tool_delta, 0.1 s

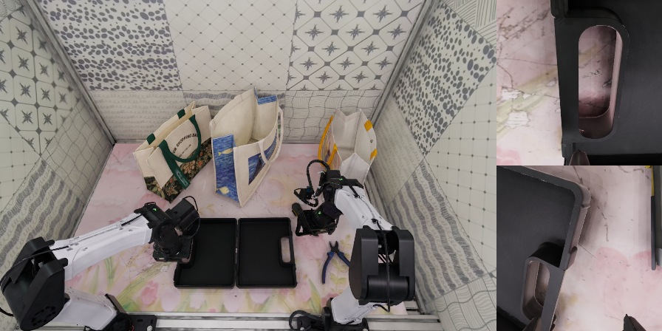R 178 797 372, -36 93 -3, 90 36 24, 55. L -224 816 296, 1 100 0, 100 -1 -2, 0. Camera 885, -1 77 63, 100 1 0

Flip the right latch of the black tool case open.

R526522486475493490501 L499497505501499500501
